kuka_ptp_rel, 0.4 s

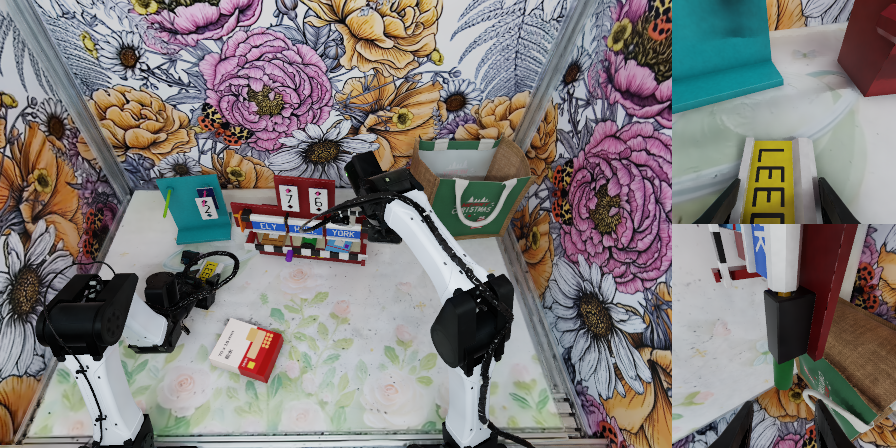R joints 24 113 115 -73 26 -61, 427 -190 218, 46 -27 -85, 86 -11 50, 42. L joints 0 115 30 60 13 7, 429 268 17, 89 -23 -40, -26 -97 -2, 54. Camera -135 -58 885, 65 -1 -76, -1 -100 1

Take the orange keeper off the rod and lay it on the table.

R: GRIP(41.7)
L: PTP_REL {A1 0.59, A2 -1.82, A3 -1.30, A4 -0.75, A5 0.47, A6 0.33}
L: GRIP(89.0)
